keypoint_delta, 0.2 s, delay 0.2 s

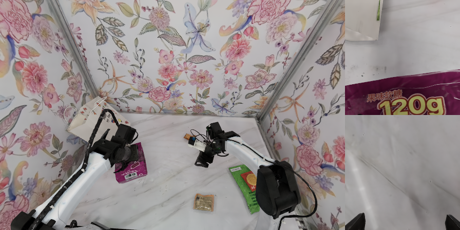R 146 752 409, -43 89 12, 40 7 92, 88. L -200 650 365, -4 89 45, 99 -2 14, 57. Camera 834, 0 72 69, 100 0 0

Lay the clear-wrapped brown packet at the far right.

R502487438519511489504501505 L513567503493513474502509476
